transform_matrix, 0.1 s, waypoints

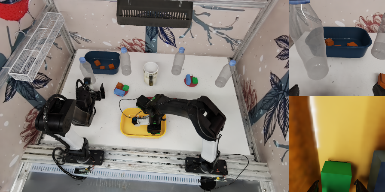R 171 -39 30, -10 0 -99, 99 1 -10, 45. L 372 315 116, 97 9 -22, 9 -100 -2, 91. Camera -192 -7 946, 53 3 -85, 7 -100 1
right matrix: -0.008 0.995 -0.104 0.171 1.000 0.007 -0.004 -0.039 -0.003 -0.104 -0.995 0.030; gripper: 0.045
left matrix: 0.217 0.085 0.972 0.372 -0.001 -0.996 0.088 0.315 0.976 -0.020 -0.216 0.116; gripper: 0.091

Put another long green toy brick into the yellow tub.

right matrix: -0.007 0.995 -0.098 0.170 1.000 0.008 0.001 -0.043 0.002 -0.098 -0.995 0.057; gripper: 0.046
left matrix: 0.216 0.086 0.973 0.372 -0.001 -0.996 0.088 0.315 0.976 -0.020 -0.215 0.116
